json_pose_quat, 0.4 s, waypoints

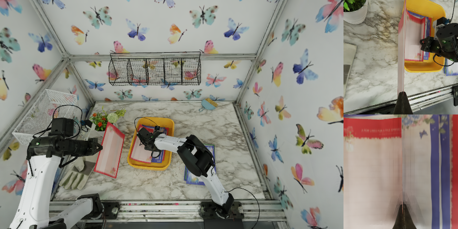R 343 48 27, 42 8 -90, -12 -98 -15, 1. L 209 263 270, 42 -33 -85, -6 -94 34, 1. Camera -120 -65 901, 63 0 -77, -1 -100 -1
{"right": {"position": [0.343, 0.048, 0.027], "rotation": [0.060, -0.972, 0.077, -0.212], "gripper": 0.001}, "left": {"position": [0.209, 0.263, 0.270], "rotation": [0.174, 0.961, 0.006, 0.217], "gripper": 0.001}}

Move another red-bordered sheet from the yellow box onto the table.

{"right": {"position": [0.330, 0.017, 0.117], "rotation": [0.235, -0.949, 0.096, -0.188], "gripper": 0.000}, "left": {"rotation": [0.171, 0.961, 0.005, 0.219], "gripper": 0.000}}
